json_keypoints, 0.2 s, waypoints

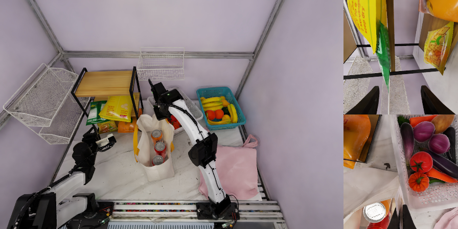R 427 -34 208, 37 12 -92, 38 -93 3, 3. L 342 335 164, 97 17 -15, -15 -3 -99, 55. Camera -108 -78 883, 63 0 -78, 0 -100 1
{"right": {"points": [383.3, -48.5, 318.6, 422.9, -22.8, 207.7, 431.6, -44.3, 208.3]}, "left": {"points": [225.3, 314.4, 181.9, 336.6, 334.0, 127.0, 347.7, 336.2, 200.7]}}

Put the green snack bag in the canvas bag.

{"right": {"points": [382.4, -48.8, 320.5, 422.6, -23.8, 209.7, 430.2, -42.3, 210.1]}, "left": {"points": [224.4, 313.7, 195.9, 342.4, 331.3, 156.8, 343.9, 330.8, 230.5]}}
